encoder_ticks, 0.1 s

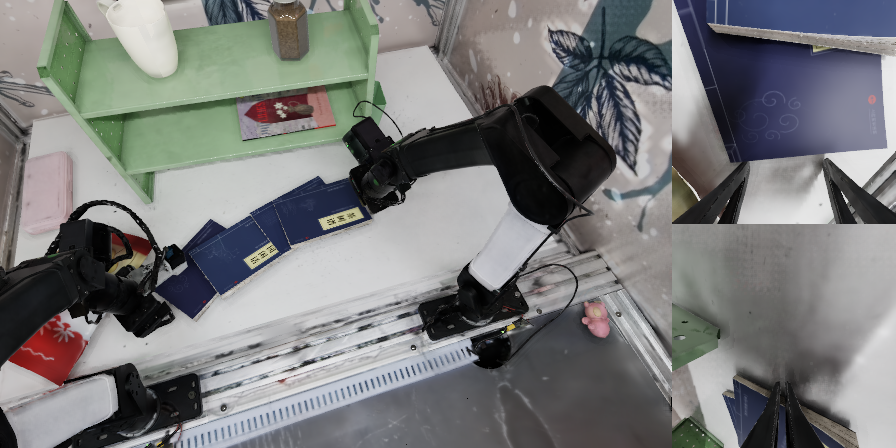R joints 24 92 42 -17 5 98, 305 -192 13, 37 6 -93, -90 -22 -38, 4. L joints -2 70 27 -39 11 57, 179 268 15, 10 -19 -98, -86 -51 1, 76. Camera -126 7 714, 47 -15 -87, -29 -96 0
2318,3096,2524,1854,2100,3166,4,2026,2846,2357,1600,2173,2692,76

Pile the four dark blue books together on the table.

2355,3115,2536,1850,2100,3212,4,2023,2850,2355,1608,2174,2690,76
